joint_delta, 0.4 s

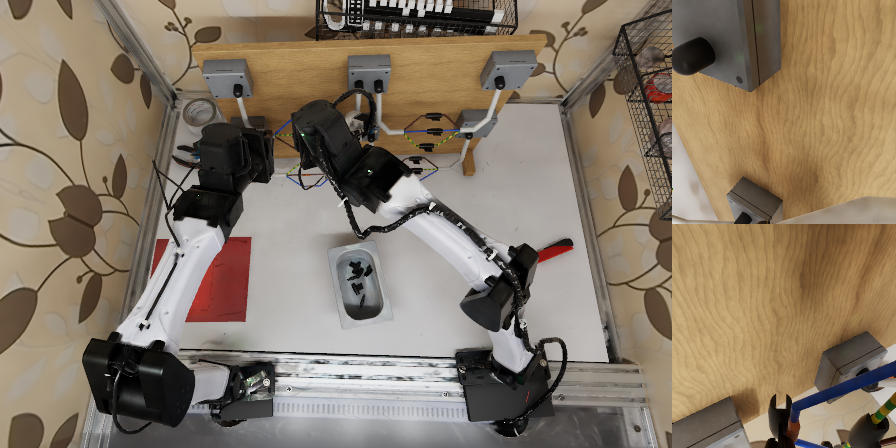R joints 45 125 127 -30 18 112, 472 105 298, 80 39 -46, -50 1 -87, 1. L joints -14 91 74 -14 5 -97, 469 172 256, 81 -30 -50, 52 -1 85, 10. Camera 66 55 886, 32 -1 -95, -6 -100 -1

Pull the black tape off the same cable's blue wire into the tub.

R515359323539438492499 L500507500510500499490
